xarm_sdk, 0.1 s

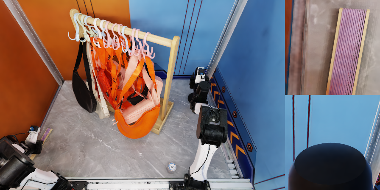R 578 -428 223, 98 -20 6, -20 -97 14, 58. L 232 533 21, 59 15 -79, 0 -98 -19, 0. Camera -108 -91 873, 63 1 -77, 0 -100 -2
right.set_servo_cartesian([578.4, -427.8, 223.2, 69.1, -81.1, 99.4])
right.set_gripper_position(530)
left.set_servo_cartesian([232.0, 533.2, 20.9, -166.6, -35.6, -7.9])
left.set_gripper_position(0)

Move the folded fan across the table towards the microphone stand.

right.set_servo_cartesian([578.5, -427.5, 221.2, 72.7, -81.5, 95.9])
right.set_gripper_position(521)
left.set_servo_cartesian([229.0, 531.8, 17.1, -167.2, -34.6, -7.2])
